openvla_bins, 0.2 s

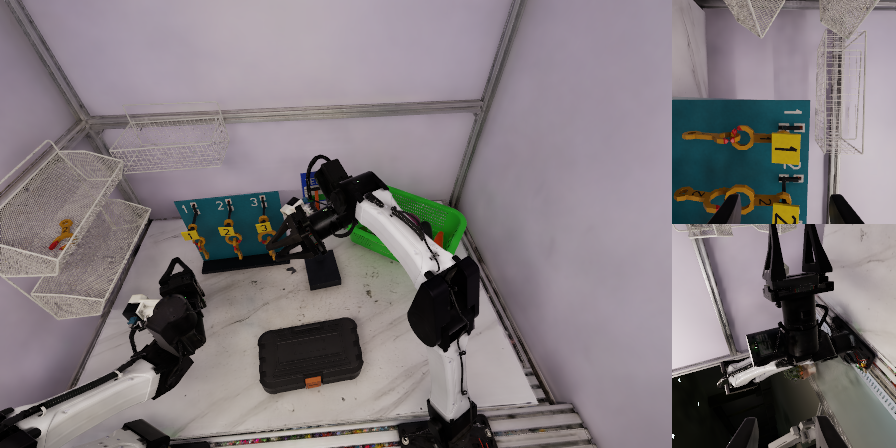R -120 53 643, -87 50 -2, 35 64 69, 33. L -359 106 730, -42 -64 64, -1 -71 -71, 47. Camera 822, -1 -70 -72

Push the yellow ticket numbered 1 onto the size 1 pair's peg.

done
